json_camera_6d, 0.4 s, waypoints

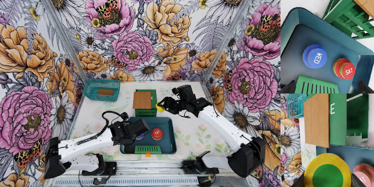R 139 81 768, -64 15 75, 71 47 52, 63. L -24 214 742, 18 10 98, 84 -53 -10, 88. Camera 886, -2 -64 -77
{"right": {"position": [0.139, 0.081, 0.768], "rotation": [0.277, -0.868, 0.412, 0.713, 0.474, 0.518], "gripper": 0.063}, "left": {"position": [-0.024, 0.214, 0.742], "rotation": [-0.507, -0.842, 0.184, 0.843, -0.529, -0.102], "gripper": 0.088}}

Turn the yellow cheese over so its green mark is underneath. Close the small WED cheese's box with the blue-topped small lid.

{"right": {"position": [0.106, 0.081, 0.738], "rotation": [0.261, -0.726, 0.636, 0.424, 0.678, 0.600], "gripper": 0.053}, "left": {"position": [-0.022, 0.186, 0.717], "rotation": [-0.470, -0.875, -0.114, 0.830, -0.394, -0.395], "gripper": 0.088}}
